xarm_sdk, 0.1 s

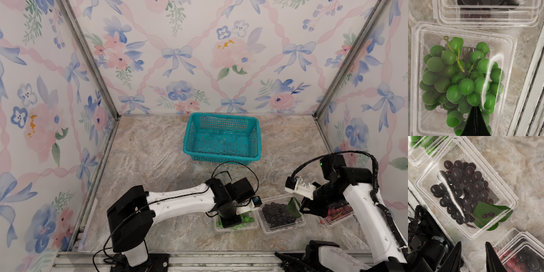R 160 -283 138, 5 22 -97, 86 -51 -7, 28. L 142 -29 84, 5 -28 -96, -98 -22 1, 0. Camera -122 78 888, 63 0 -78, 0 -100 0
right.set_servo_cartesian([159.8, -283.0, 137.5, -175.8, -12.7, 58.3])
right.set_gripper_position(253)
left.set_servo_cartesian([142.3, -28.6, 83.6, 179.1, -16.7, -77.2])
left.set_gripper_position(0)

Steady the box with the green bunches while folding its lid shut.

right.set_servo_cartesian([173.2, -281.2, 151.8, -179.6, -15.9, 60.1])
right.set_gripper_position(259)
left.set_servo_cartesian([137.8, -11.0, 54.3, 179.9, -4.3, -76.2])
